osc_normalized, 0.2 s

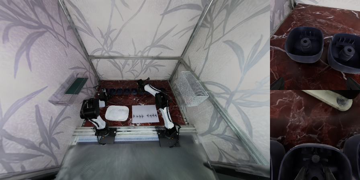R 505 -55 63, 48 0 -88, 1 -100 1, 25. L 404 396 75, 81 24 -53, 29 -96 1, 91. Camera -140 32 867, 63 0 -78, 3 -100 2

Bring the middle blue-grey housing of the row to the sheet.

[-0.203, 0.018, 0.027, 0.003, 0.005, 0.063, 0.61, -0.081, -0.203, 0.099, -0.106, 0.262, 0.141, -0.92]
